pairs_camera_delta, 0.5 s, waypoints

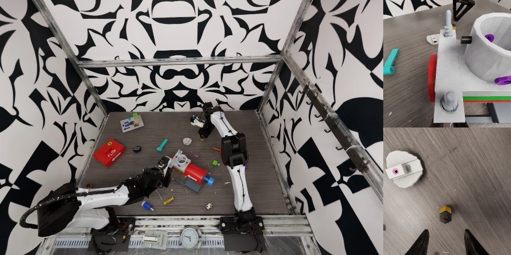R 76 42 1059, -20 49 85, 53 -68 52, 42. L -112 219 878, 46 -26 85, 86 39 -34, 10. Camera 921, -2 -62 -78

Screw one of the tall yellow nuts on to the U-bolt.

R: position x=-5 y=+20 z=+28 rotation rx=-0.4 ry=+0.5 rz=+0.2 grip=+1 | L: position x=-1 y=+0 z=+0 rotation rx=+0.2 ry=-0.4 rz=+0.0 grip=-10
